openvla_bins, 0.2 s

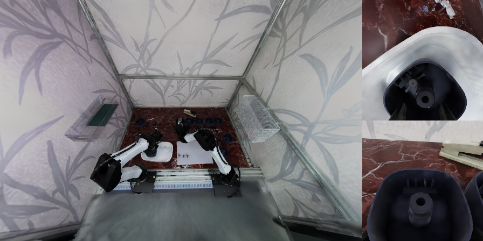R -9 46 1042, -3 -51 86, 100 -5 0, 91. L -245 242 816, -27 46 85, 61 -60 52, 38. Camera 867, 2 -63 -78

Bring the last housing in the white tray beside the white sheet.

128 139 115 128 128 127 245 126 134 133 126 127 127 104
